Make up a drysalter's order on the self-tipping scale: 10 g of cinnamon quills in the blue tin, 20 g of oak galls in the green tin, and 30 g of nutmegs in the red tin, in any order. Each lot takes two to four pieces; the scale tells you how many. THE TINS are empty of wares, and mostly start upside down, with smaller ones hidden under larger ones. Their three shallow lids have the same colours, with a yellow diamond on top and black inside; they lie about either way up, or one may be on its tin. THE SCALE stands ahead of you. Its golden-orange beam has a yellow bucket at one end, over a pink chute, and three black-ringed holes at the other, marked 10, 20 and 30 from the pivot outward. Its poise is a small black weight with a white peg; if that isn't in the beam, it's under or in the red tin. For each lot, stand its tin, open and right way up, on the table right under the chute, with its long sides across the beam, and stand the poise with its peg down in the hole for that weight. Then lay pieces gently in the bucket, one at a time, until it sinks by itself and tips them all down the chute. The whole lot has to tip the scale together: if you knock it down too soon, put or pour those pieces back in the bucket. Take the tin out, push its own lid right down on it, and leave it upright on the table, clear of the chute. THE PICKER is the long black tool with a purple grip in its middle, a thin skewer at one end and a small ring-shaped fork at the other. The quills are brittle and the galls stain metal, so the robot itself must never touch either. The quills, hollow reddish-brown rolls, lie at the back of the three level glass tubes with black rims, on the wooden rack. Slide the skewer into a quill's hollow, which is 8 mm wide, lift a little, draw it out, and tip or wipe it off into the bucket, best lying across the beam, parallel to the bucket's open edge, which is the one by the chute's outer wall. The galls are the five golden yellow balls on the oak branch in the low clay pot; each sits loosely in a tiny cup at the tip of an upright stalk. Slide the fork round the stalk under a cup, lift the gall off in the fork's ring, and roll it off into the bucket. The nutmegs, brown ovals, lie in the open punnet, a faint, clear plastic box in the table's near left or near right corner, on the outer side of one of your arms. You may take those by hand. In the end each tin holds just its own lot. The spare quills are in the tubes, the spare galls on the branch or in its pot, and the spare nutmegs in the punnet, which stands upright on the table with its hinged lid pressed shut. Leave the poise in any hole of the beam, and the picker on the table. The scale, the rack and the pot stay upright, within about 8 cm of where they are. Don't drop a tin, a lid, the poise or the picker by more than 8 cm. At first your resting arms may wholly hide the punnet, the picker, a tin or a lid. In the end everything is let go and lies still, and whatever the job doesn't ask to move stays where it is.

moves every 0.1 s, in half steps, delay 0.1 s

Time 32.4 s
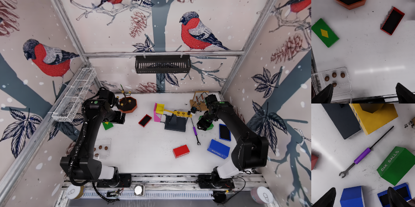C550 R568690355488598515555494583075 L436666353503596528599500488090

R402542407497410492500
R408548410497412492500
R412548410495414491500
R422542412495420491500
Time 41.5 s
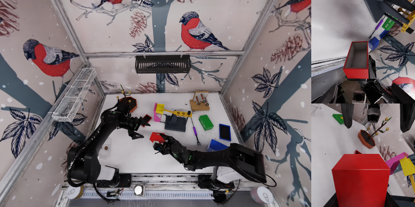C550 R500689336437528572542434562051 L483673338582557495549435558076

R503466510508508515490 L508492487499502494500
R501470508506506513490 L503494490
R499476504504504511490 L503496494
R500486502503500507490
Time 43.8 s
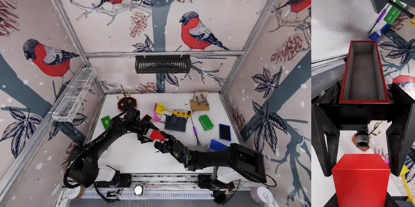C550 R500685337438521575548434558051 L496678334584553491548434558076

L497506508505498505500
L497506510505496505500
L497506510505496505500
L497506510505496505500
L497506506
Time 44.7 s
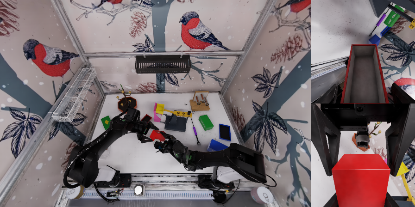C550 R500685337438521575548434558051 L495680335583555493549434557076

hold
hold
hold
hold
L500500498498500500467
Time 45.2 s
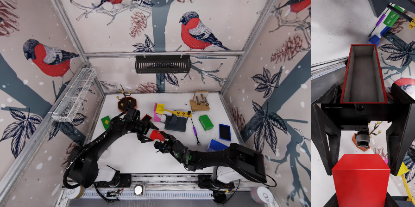C550 R500685337438521575548434558051 L495679335583555493549434557076

L500500498498500500467
L500500498498502500483
L500498500500502498493
L500498500500502498493
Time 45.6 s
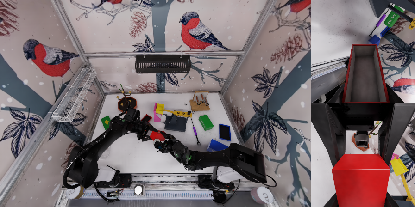C550 R500685337438521575548434558051 L495680335583556493549434558052

L500498500500502498493
hold
hold
hold
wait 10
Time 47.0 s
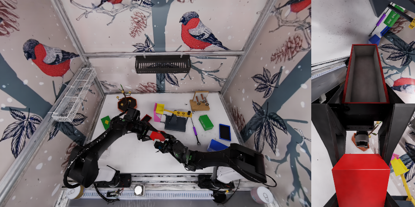C550 R500685337438521575548434558051 L495680335583555493549434558052

R500500500500500502525
R500500500500500502525
R504504501498502500518
R508506503498506498500 L501500506
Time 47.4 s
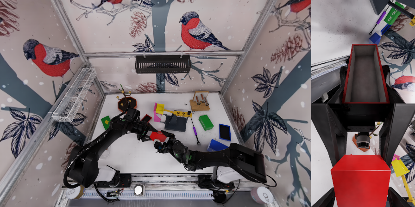C550 R500685337437521575547434559075 L495679334583554491549433555052

R524510491497508495500 L500500502497496504490
R540514478495510491500 L498502500495496503490
R563520455490510488500 L488498500497496504490
R583536441484510484500 L476494500499498506490
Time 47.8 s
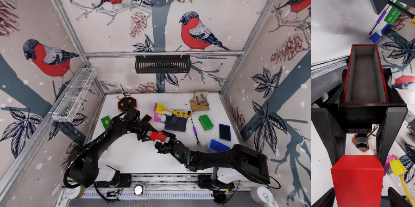C550 R502682333437521575548435559076 L495679334583555491550434556052

R599548456474516482500 L467496517512494512490
R608556477464522481500 L461498533526492518490
R613558500454528483500 L469514548548490531490
R618562511446532484500 L475526559567488542490
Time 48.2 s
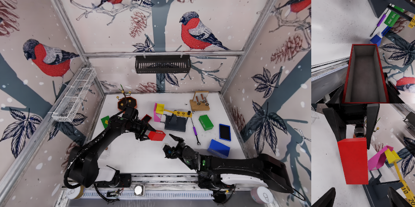C550 R515680327440528575552443564076 L491680337580560496553433552051

R623556518439534487500 L484530564580486550490
R621544514436532493500 L489538563587486553490
R628534509432534496500 L487542563587484555490
R631532503430536498500 L484538568589480553490
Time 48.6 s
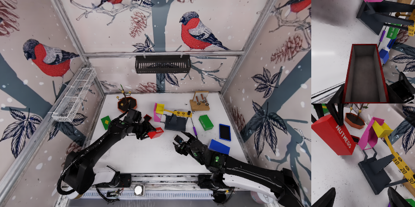C550 R534679334453545576567461564076 L492685341565573519568432527051

R627526500429536500500 L485526575592478550490
R624520496431534502500 L487516575596478546490
R618520495433534504500 L487508573597478544490
R610516496436534507500 L487500573599478543490
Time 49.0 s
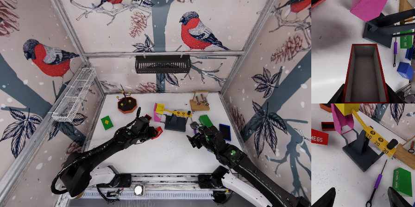C550 R556674340470561573584481550076 L493694344547575546584446502051

R601514499440530507500 L490496569599476541490
R597512502446530508500 L493498564597476539490
R583510500457524506500 L492500553590476537490
R567510498465518505500 L489492547586476533490
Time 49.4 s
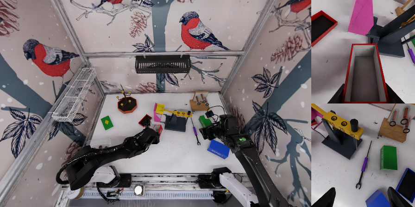C550 R575671345483576563595496530076 L495703347533561572594470483051

R543512494473512502500 L490486541577478525490
R527510494484506502500 L489488533570480520490
R511512492488502500500 L488500527555482514490
R506514489488500498500 L489512521543484508490
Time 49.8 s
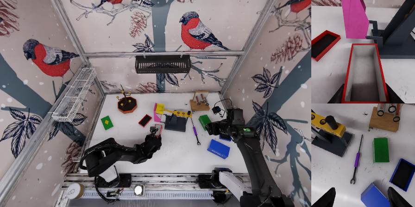C550 R581671347486579559597500524076 L497711350524545586597494477051

R500514488490498499500 L481518517528484504490
R500514488490498499500 L478524515516486500490
R502514488490498499500 L474508512512486498490
R502514488490498499500 L473498508510484497490
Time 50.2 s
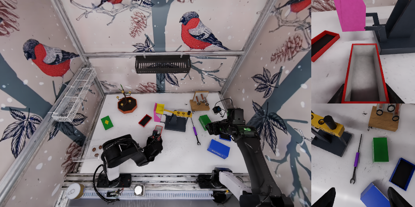C550 R581671347486580558597500524076 L497718351522541588597500476051

R501512490492498499500 L473492504508486497490
R501510494 L471492504508486499490
R501506496 L471492506508486499490
L471492504508486499490
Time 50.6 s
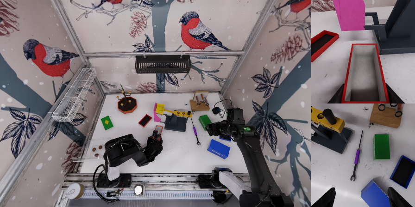C550 R581673345485582555597500525076 L498718351522541589597500476051

L471492504508486499490
L473492504508486499490
L475492504507486497490
L483492506507488497490
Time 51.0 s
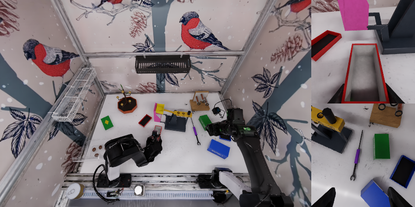C550 R581673345486582555597500525076 L495718351519540590598501479051

L489494504505492497490
L493496503
hold
hold
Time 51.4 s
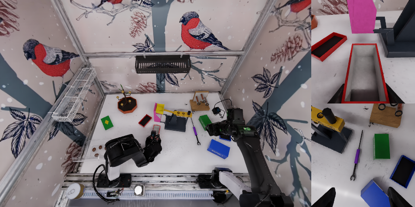C550 R581673345486582555597500525076 L494717352516537591598500482051

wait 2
L502502500
L504502503
L506504513
L509506522
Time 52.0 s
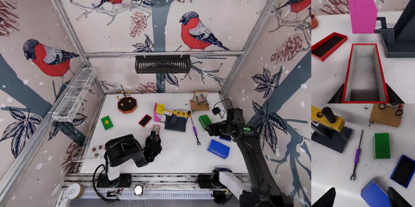C550 R581673345486582555597500525076 L494717352516537591599500483051

L515504533498502502490
L523498538
L528496541500508500490
L524502540497510504490
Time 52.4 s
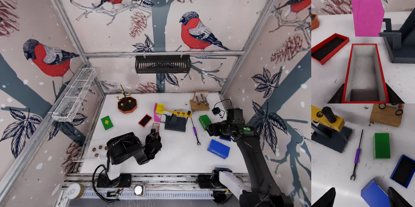C550 R581673345486582555597500525076 L494717357513537592599500486051

L525504548497510504490
L528500555497510504490
L530500559498510502490
L528504559497510504490
